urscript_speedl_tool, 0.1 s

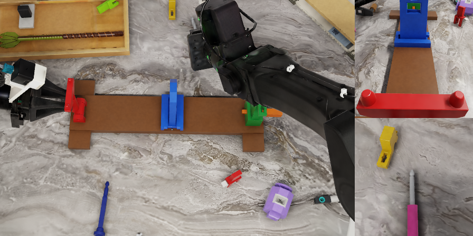R 76 764 466, -15 71 69, 98 0 22, 35. L -181 767 330, 97 26 -2, -1 -1 -100, 15. Camera 834, 2 93 36, 100 -3 0

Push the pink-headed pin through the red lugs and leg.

speedl(in_tool([-0.018, -0.004, 0.019, 0.00, 0.00, 0.00]), a=5) # right
rq_move(159) # right
speedl(in_tool([0.000, 0.000, 0.000, 0.00, 0.00, 0.00]), a=5) # left
rq_move(255) # left
